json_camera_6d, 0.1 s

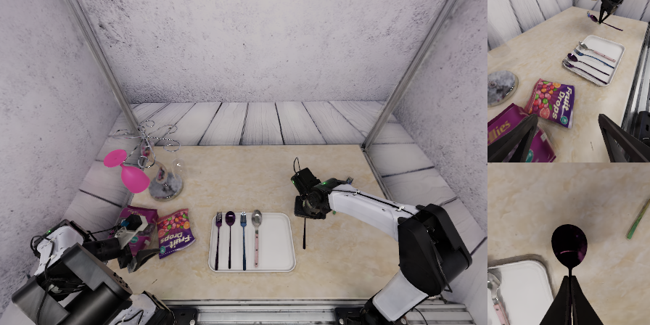R 232 186 799, 7 41 91, 98 14 -14, 4. L -289 237 658, 68 3 74, 57 61 -55, 83. Camera 800, -1 -66 -75
{"right": {"position": [0.232, 0.186, 0.799], "rotation": [0.185, -0.899, 0.396, 0.980, 0.140, -0.139], "gripper": 0.004}, "left": {"position": [-0.289, 0.237, 0.658], "rotation": [0.465, -0.791, -0.399, 0.571, 0.612, -0.548], "gripper": 0.083}}

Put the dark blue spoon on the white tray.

{"right": {"position": [0.200, 0.196, 0.783], "rotation": [0.137, -0.906, 0.402, 0.989, 0.102, -0.108], "gripper": 0.000}, "left": {"position": [-0.289, 0.237, 0.659], "rotation": [0.463, -0.791, -0.399, 0.570, 0.611, -0.549], "gripper": 0.084}}
